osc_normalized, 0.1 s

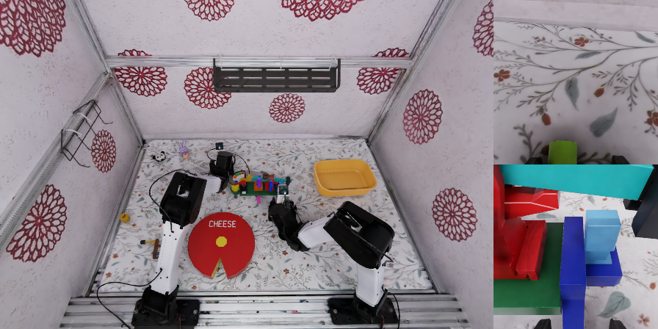R 379 -77 43, 91 1 -41, 1 -100 0, 37. L 602 167 17, 86 9 -50, 11 -99 1, 44. Camera -129 61 885, 64 -1 -77, -1 -100 0

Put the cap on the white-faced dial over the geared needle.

[0.002, 0.005, 0.002, 0.000, 0.000, 0.000, 0.13, 0.000, 0.002, -0.003, 0.000, 0.000, 0.000, 0.01]
